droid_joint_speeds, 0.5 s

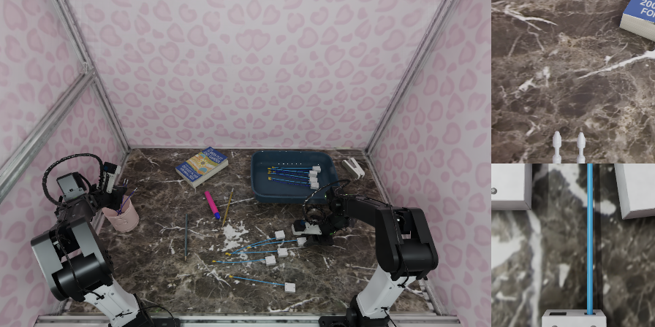R joints 2 101 54 -45 -31 -94, 273 -204 20, -6 53 -85, 100 10 -1, 24. L joints 33 96 61 -14 41 36, 412 442 133, 77 -28 -57, -33 -94 2, 1. Camera -133 39 890, 66 -3 -75, -2 -100 3

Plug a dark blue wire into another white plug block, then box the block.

[0.00, -0.04, 0.02, -0.04, 0.00, 0.00, 0.87, -0.01, -0.01, 0.04, -0.05, -0.01, -0.01, 1.00]
